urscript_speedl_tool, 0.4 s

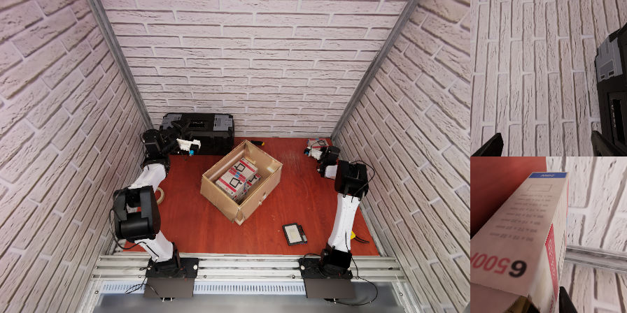R 548 850 750, 29 30 91, 5 -95 29, 13. L -191 568 619, 58 -4 82, -3 100 7, 77. Camera 893, 1 78 63, 100 -2 0

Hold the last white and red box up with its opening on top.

speedl(in_tool([0.000, 0.018, 0.005, -0.13, -0.02, -0.07]), a=5) # right
rq_move(252) # right
speedl(in_tool([0.000, 0.000, 0.000, 0.00, 0.00, 0.00]), a=5) # left
rq_move(41) # left
